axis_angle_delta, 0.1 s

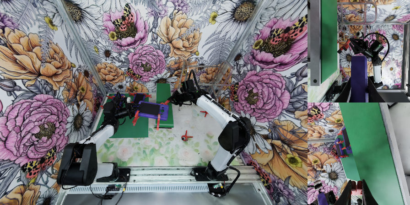R 438 -69 231, 42 61 -67, -29 -61 -73, 18. L 339 139 275, 39 -92 0, -1 0 100, 22. Camera -65 58 796, 65 -1 -76, -1 -100 0

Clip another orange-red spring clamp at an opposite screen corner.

right position: 1.8 3.8 1.6; rotation: 0.85 -0.44 0.30 11.0; gripper: 0.0
left gripper: 0.0
